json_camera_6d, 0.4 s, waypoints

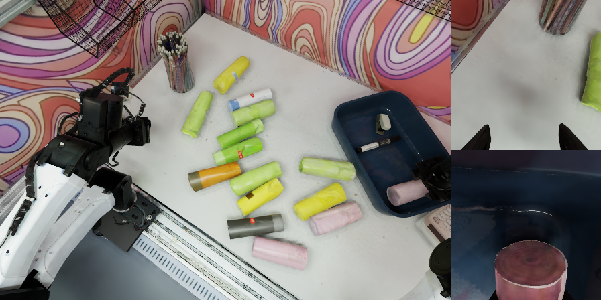R 546 102 675, 20 41 89, 29 84 -45, 38. L -242 -72 666, 6 -34 94, 100 5 -4, 60. Camera 699, -1 -39 -92
{"right": {"position": [0.546, 0.102, 0.675], "rotation": [0.934, -0.352, -0.052, 0.292, 0.842, -0.453], "gripper": 0.038}, "left": {"position": [-0.242, -0.072, 0.666], "rotation": [0.036, -0.938, -0.344, 0.998, 0.053, -0.040], "gripper": 0.060}}

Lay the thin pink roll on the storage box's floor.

{"right": {"position": [0.544, 0.115, 0.688], "rotation": [0.938, -0.345, -0.023, 0.299, 0.843, -0.447], "gripper": 0.000}, "left": {"position": [-0.242, -0.072, 0.666], "rotation": [0.036, -0.939, -0.343, 0.998, 0.053, -0.041], "gripper": 0.061}}
